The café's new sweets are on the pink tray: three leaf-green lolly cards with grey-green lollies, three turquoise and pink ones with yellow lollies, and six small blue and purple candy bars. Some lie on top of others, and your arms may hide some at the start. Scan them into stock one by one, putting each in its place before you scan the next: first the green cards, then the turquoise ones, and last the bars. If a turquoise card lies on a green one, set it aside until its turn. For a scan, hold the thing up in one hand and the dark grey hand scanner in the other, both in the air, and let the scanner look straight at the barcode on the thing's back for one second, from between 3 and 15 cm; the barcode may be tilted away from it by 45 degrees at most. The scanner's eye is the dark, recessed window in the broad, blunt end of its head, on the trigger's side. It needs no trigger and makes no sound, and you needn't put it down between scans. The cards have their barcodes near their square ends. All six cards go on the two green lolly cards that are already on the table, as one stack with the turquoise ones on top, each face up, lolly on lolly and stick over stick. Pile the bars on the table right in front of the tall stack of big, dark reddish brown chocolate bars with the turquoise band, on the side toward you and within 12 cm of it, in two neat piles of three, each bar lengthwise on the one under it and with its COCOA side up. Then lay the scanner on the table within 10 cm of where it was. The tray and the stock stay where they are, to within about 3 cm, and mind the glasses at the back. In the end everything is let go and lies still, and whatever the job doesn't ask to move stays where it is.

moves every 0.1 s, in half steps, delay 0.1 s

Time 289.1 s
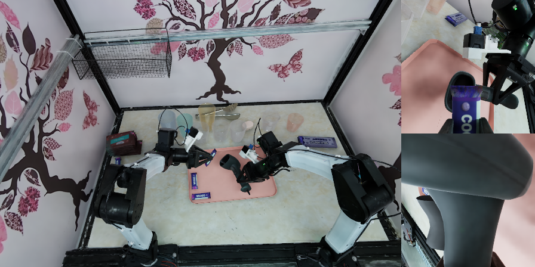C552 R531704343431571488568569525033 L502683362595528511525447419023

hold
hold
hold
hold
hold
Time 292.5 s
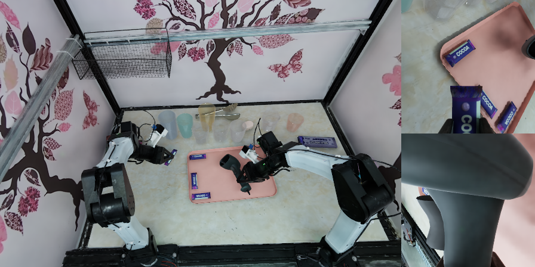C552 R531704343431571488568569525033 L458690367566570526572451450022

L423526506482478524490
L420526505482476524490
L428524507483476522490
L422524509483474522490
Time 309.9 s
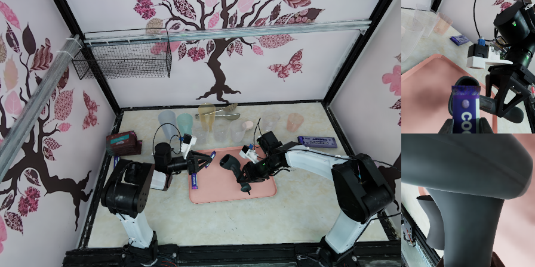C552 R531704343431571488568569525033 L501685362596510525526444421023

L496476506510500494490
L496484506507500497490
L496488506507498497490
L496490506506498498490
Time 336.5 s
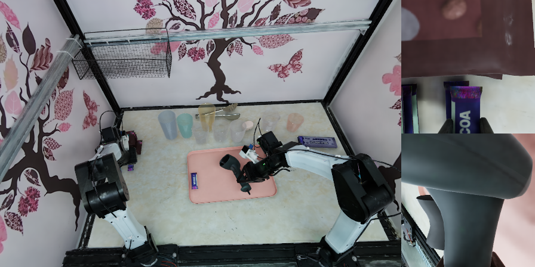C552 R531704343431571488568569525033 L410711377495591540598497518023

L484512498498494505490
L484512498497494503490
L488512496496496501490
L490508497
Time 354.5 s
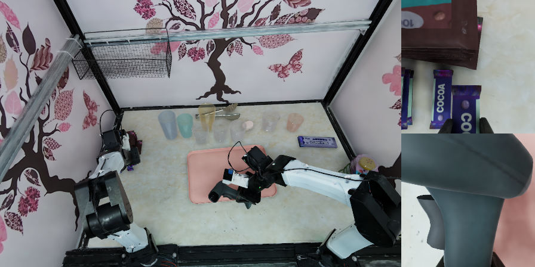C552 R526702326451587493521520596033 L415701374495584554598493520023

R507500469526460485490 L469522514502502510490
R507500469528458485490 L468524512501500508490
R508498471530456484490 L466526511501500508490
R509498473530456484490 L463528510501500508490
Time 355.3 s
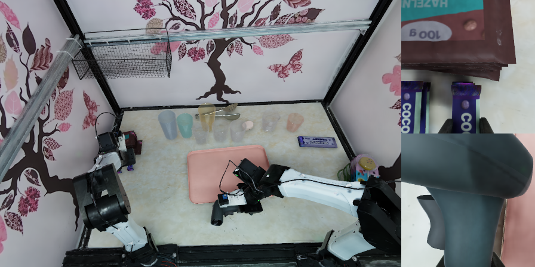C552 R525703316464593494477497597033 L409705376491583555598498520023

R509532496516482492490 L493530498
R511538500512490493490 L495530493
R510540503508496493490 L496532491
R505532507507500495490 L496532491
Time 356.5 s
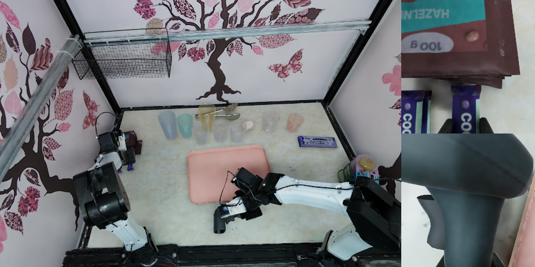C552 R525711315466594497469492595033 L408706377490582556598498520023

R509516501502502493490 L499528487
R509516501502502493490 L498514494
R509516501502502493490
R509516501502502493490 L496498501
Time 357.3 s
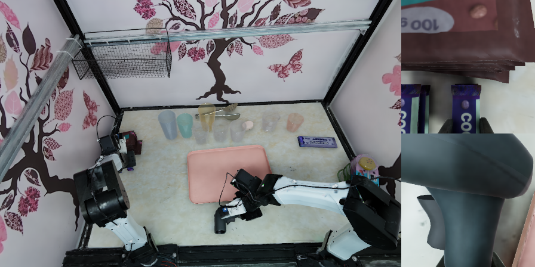C552 R526713315469595498469491595033 L408710376490583554598499520023

hold
hold
R500500500498502501527 L502500499500500500518
R500500500498500501527 L502500499500500500518
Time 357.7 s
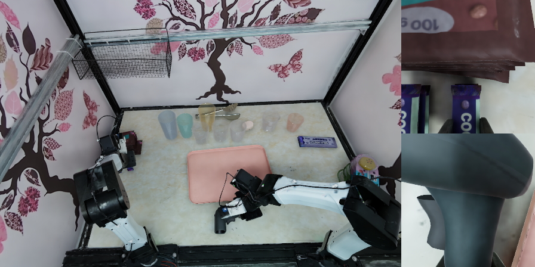C552 R526713315469595498469491595035 L408710376490583554598499520026

R500500500498500501524 L502500499500500500513
hold
hold
hold
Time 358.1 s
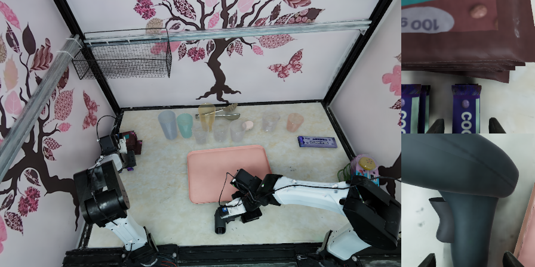C552 R526713316468595498469491595059 L408710376490583554598499520040

hold
R501486497 L500486500
R501472497 L500470500
R501444497 L500444500
R501422497 L499414503
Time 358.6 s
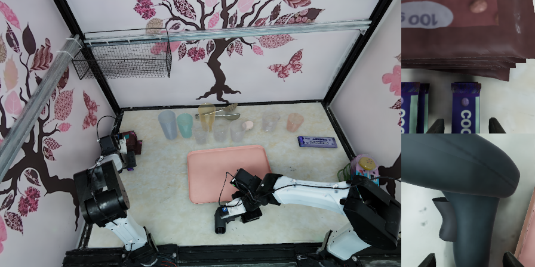C552 R526711315469595497469492595059 L408710375491585553598499520040

R503398497501500502531 L497382510505500502540
R507386495500500500531 L498368507505500502540
R512394493499500498516 L501384497500500500532
R517408489 L505404490495500498512
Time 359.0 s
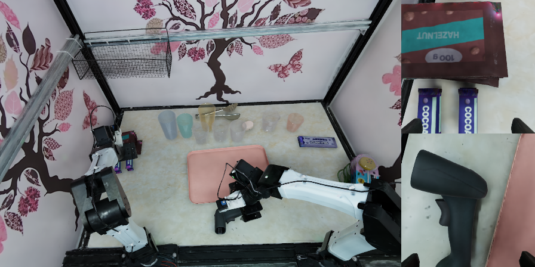C552 R523695317466594499469489594089 L407692378489582557598500520084

R522446485495500493500 L507442484492500497506
R522472485495500493500 L507468484495500498500
R519486488 L505480485
R512488493 L503480492
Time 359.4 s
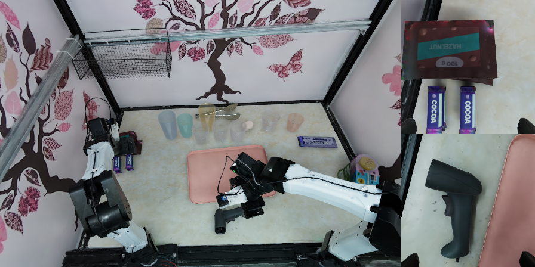C552 R525690316468595497468492595089 L407688377490584554598499520090

R507486495 L502476495
R505484496 L501476497
R503484497 L499476498
R500486500 L499482503
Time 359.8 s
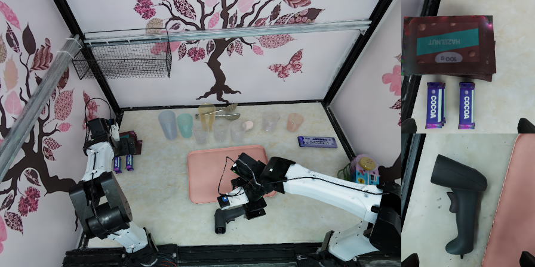C552 R526689315469595497468493595089 L408687376490584554598499520090

R498492501 L497488503
L499494503
hold
hold
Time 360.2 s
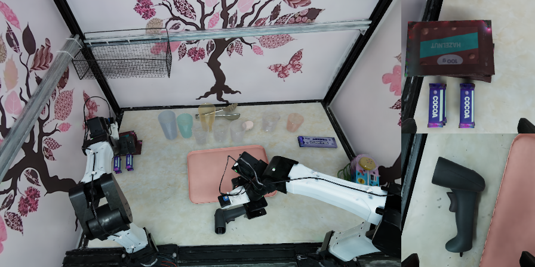C552 R526688315468595497468492595089 L408685376490583554598499520090

hold
hold
hold
hold
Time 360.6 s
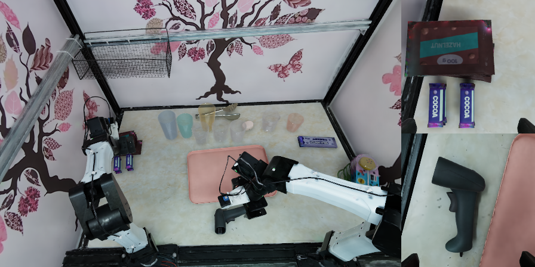C552 R526688315468595497468492595089 L408685376490583554598499520090

hold
hold
hold
hold
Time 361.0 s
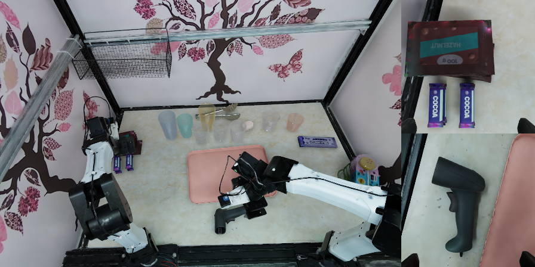C552 R526688315468595497468492595089 L408685376490583554598499520090

hold
hold
hold
hold
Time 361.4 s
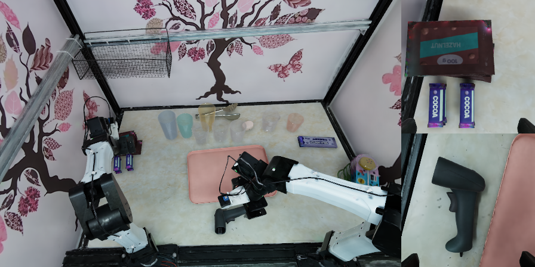C552 R526688315468595497469492595089 L408685376490583554598499520090

done
